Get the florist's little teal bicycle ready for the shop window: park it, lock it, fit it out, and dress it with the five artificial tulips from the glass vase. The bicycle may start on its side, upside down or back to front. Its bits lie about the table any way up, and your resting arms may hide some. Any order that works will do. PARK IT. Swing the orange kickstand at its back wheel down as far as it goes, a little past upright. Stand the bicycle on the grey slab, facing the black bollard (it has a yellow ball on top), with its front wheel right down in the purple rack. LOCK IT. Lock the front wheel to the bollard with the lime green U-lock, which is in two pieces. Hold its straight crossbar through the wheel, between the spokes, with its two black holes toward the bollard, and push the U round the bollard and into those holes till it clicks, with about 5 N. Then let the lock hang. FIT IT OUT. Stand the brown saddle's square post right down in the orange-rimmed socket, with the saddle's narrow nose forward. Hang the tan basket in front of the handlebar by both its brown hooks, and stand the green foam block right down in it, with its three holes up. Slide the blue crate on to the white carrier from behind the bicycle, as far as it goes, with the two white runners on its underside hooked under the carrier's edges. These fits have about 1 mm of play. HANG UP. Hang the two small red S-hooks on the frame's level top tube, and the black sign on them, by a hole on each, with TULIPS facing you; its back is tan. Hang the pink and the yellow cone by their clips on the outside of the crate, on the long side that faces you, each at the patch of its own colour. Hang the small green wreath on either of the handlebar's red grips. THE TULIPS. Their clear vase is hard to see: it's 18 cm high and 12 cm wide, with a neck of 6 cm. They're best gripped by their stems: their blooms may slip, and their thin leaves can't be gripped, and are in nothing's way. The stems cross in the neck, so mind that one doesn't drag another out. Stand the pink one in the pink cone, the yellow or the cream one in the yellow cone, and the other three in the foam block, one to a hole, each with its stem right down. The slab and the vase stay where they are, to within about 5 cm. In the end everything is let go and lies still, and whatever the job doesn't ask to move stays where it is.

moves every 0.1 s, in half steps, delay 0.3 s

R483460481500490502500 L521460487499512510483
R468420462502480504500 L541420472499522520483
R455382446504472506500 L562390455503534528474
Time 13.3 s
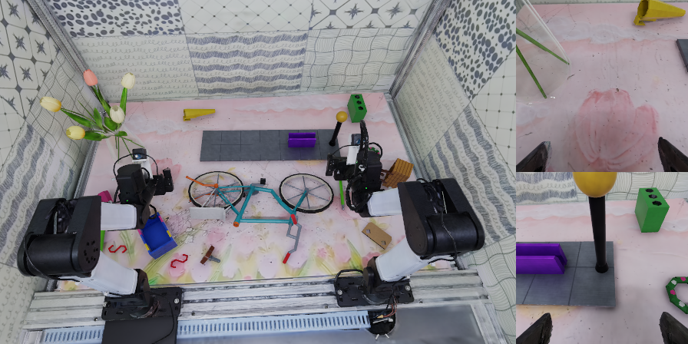C559 R569694383495544589600505503087 L419701371490552585599503510087

R443374439502466508500 L573388444502538534483
R443410441492466506500 L563430439496532534475
R449436447486468503500 L555464441490528534484
R455450450484472503500 L545478444490522532491
R464470462486478501500 L526486461493514526500
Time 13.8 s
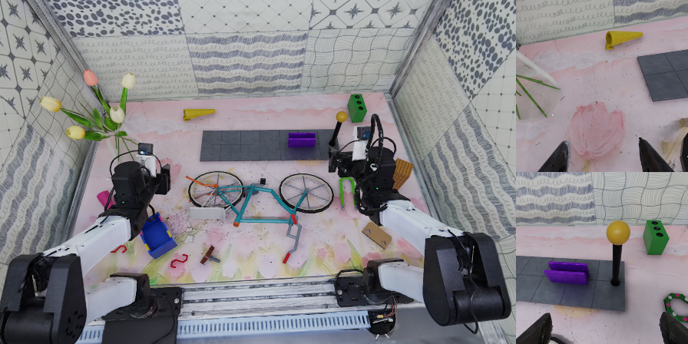C559 R564673376484537592599508514087 L429683365500545589599514493051

R464456462490478501500 L528478461499514524500
R464444462494478502500 L532474460503514524500
R460422458498476504500 L546464454505518524500
R468430466500480504500 L530470467505512520500
R466434464500480504500 L526478465505510520500
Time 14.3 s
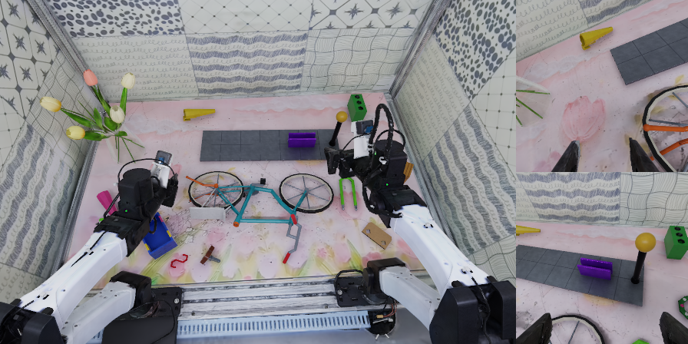C559 R558664369471542586596511527087 L439679355507549587593529477039

R464438460498478504500 L530478463507510522500
R460424456498476504500 L542472454511516525500
R470432464502480504500 L526476467509508518500
R468430462502480504500 L520484469509506520500
R466434458500478504500 L524488465511506523500
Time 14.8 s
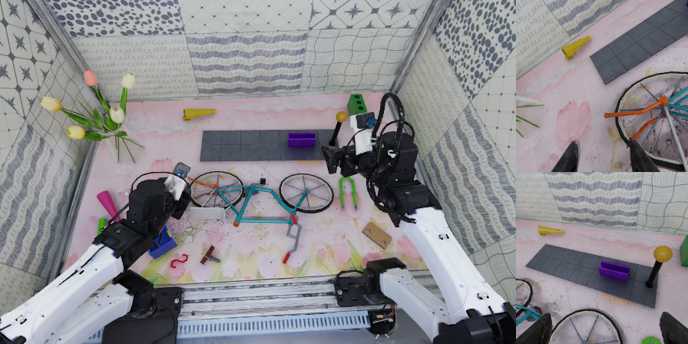C559 R553652363461541582592514537087 L450676346514548587584540464039

R460422452500476504500 L538486458513512523500
R470430462502480504500 L522488471511506517500
R481458473500486502500 L520494469513506521500
R491486482498492500500 L528498463515508523500
R493494488 L536502458513512523500
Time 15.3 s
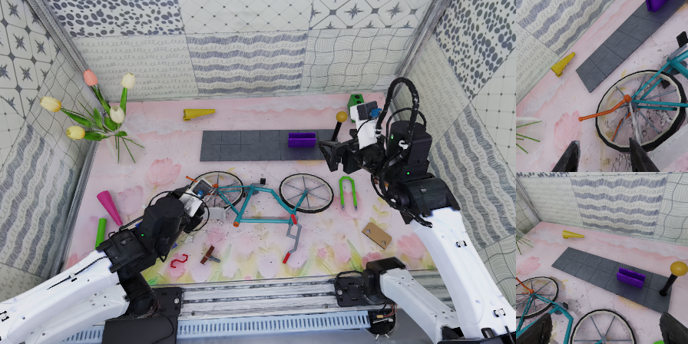C559 R547638358451539578587516547087 L460674337522546586572552455039

R495488490 L536510460515512527500
R494484492 L536516460517512529500
R494482494504496500500 L528514467517510525500
R494484496506496502500 L534512468521512523500
R496490498 L540510470523514523500
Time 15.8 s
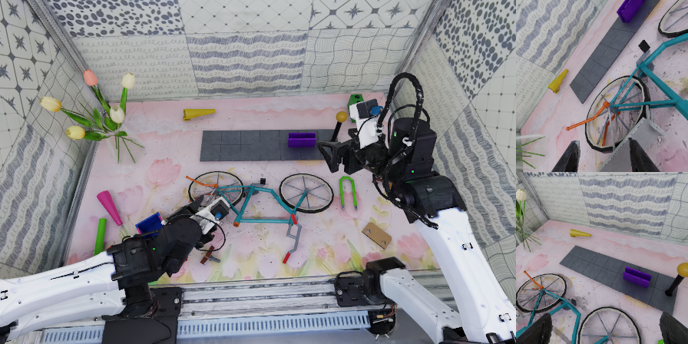C559 R546637356448540575585518549087 L470674328528542586559563450039

R498494498 L533502478521510517500
R500498502 L539506478521514517500
L541512478523516519500
L551516477527524523500
L551520481527524523500
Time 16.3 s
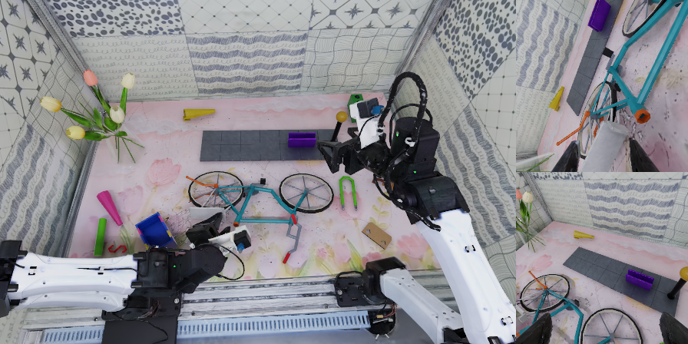C559 R545635355446539575584517551087 L479680320533541585537577448039

L534506492523516513500
R502502502 L532498498522516509500
R502504502 L530494502522516507500
R502506500 L530502502520518509500
R502506500 L524500499516514507500
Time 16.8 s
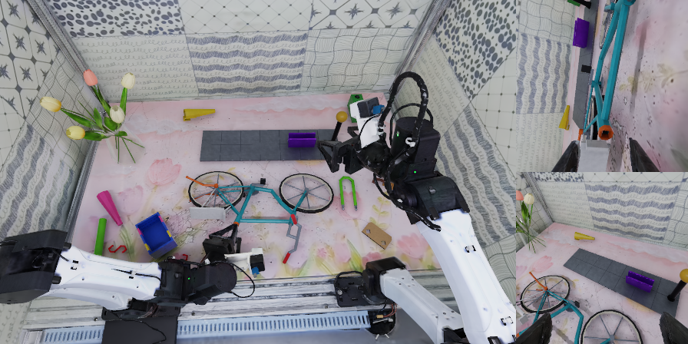C559 R545634355446538575584517552087 L486688316540538583514588454039

R500506500 L524496501512514503500
R500506500 L522494503510514503500
R500506500 L518502505510514505500
R500504500 L516506507510514507500
L516506507510514507500
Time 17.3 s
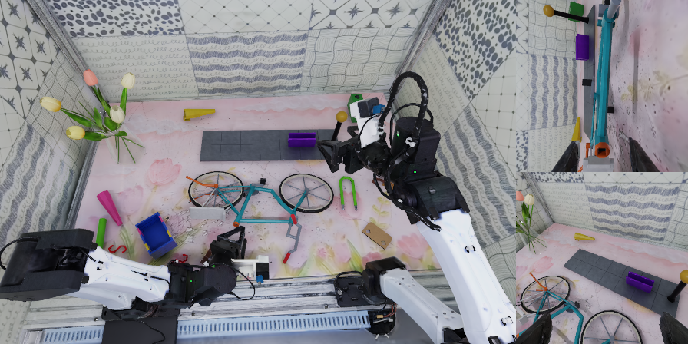C559 R545634355446537575584517552087 L490690315545534583502592462039

L516502505510512503500
L512496503506510498500
L510492503504506496500
L506488502502502494500
L504490502500502494500
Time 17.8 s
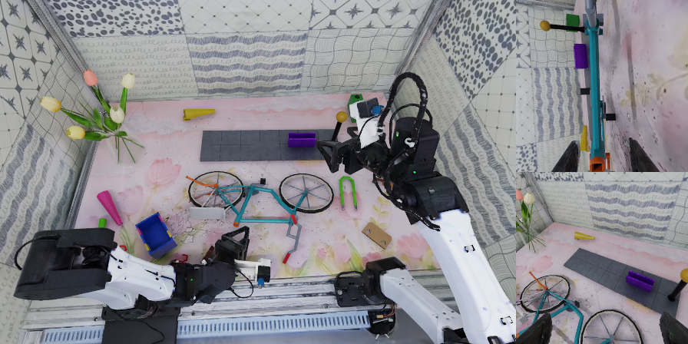C559 R545634355446538575584517552087 L492693316549533581492594467039

L502494502
L502494502
L502494502
L500496500
hold
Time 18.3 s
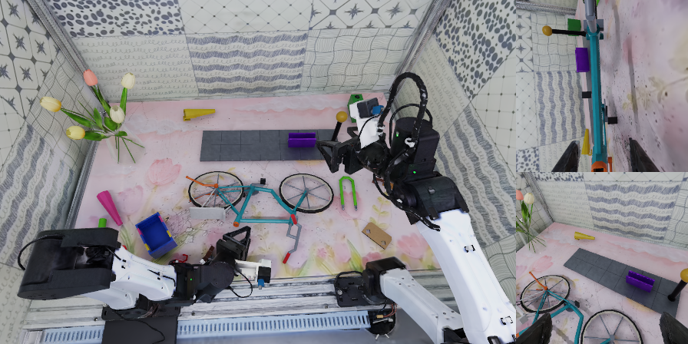C559 R545634355446538575584517552087 L493692317551532580492594468039

hold
hold
hold
hold
hold
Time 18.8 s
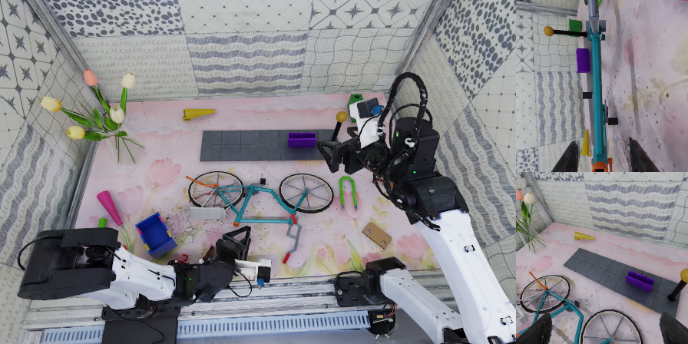C559 R545634355446538575584517552087 L493692317551531580493594468039

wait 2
L509502516
L518504531500498500500
L526508537
L534506534
L533498520
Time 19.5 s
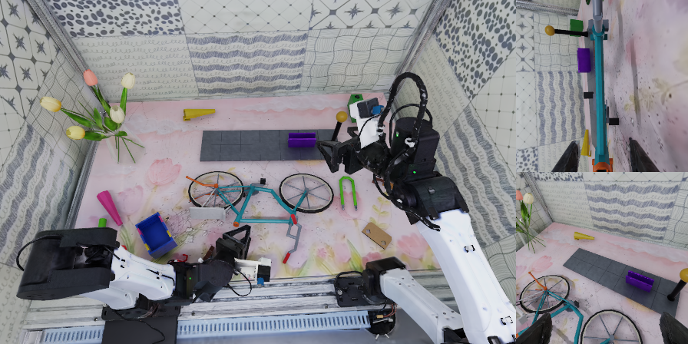C559 R545634355446538575584517552087 L493692318551531580494594468039

L531496518502504494500
L529498516
L525502517
L523500515
L523498515
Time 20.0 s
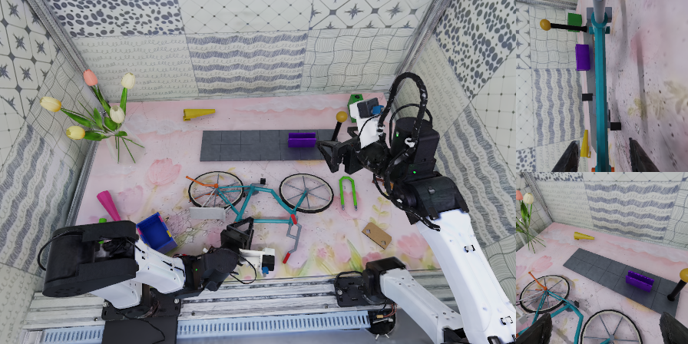C559 R545634355446538575584517552087 L495694324549531581494594467039

L525500515
L523500513
L521502511
L519502511
L518504509
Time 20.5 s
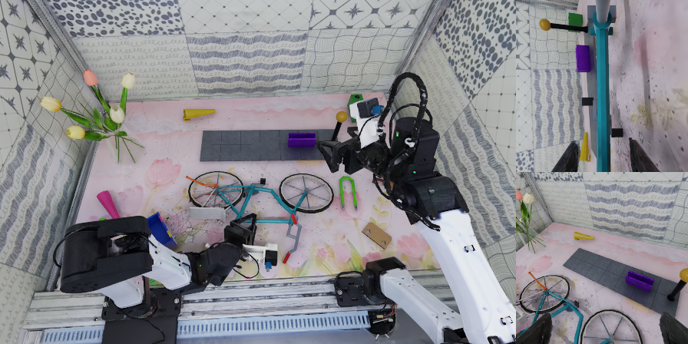C559 R545634355446538575584517552087 L497695327549531581495594468039

L516502505
L514502503
L512500503
L512500503
L512502503
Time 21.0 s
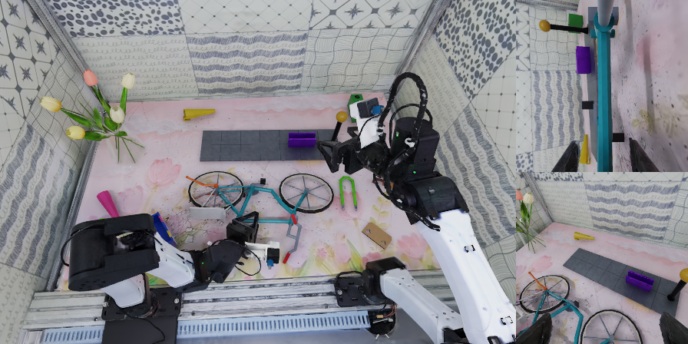C559 R545634355446538575584517552087 L498695328550530581495594468039

L510502503
L504502500
hold
hold
L500500500500500500461
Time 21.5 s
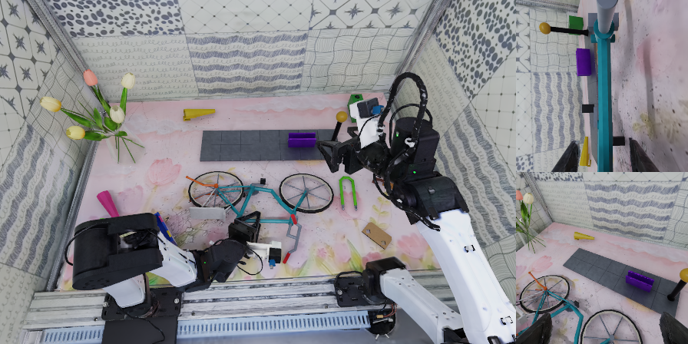C559 R545634355446538575584517552087 L500695328550530581495595468039

L500500500500500500461
L500500500500500500482
L500498500500500500490
L500498500500500500490
L500498500500500500490
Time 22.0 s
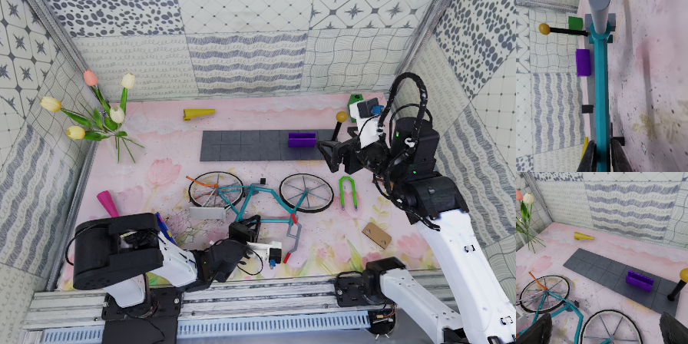C559 R545634355446538575584517552087 L500695328550531581494595468010

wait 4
L502484506492500500490
L501468512482498499490
L501456518474498501490
L503452518470498500490
L503456518470500500490
L501464516468500502490
L499466516468500502490
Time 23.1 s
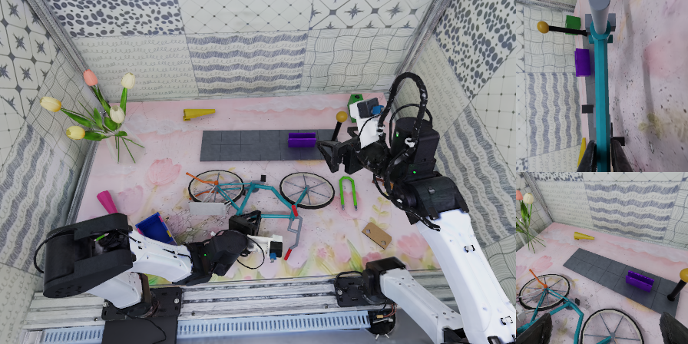C559 R545634355446538575584517552087 L500690331550537578495592461010

L501460518468500500490
L503450520470500496490
L503448522470500496490
L503448522472500495490
L503448522472500495490
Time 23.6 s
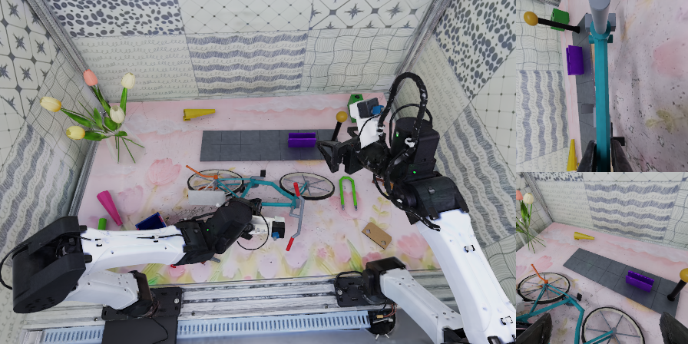C559 R545634355446538575584517552087 L501682336548552570493582443010

L505448522474500495490
L507448524474500495490
L511452527474500497490
L509458528472500497490
L509460528472500497490
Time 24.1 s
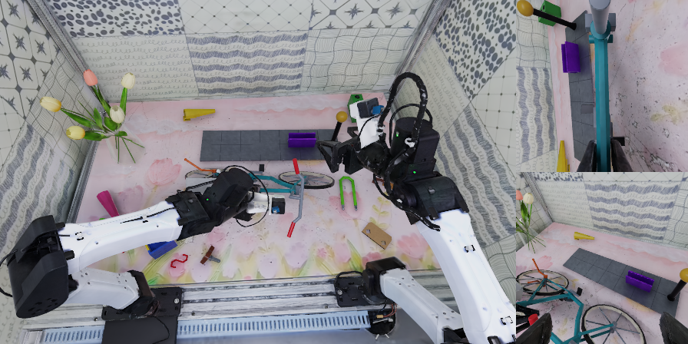C559 R545634355446538575584517552087 L500673341548564560495570429010

L507460528472500497490
L509460526472502497490
L509460526472502497490
L507472514480502497490
L506484500488502497490
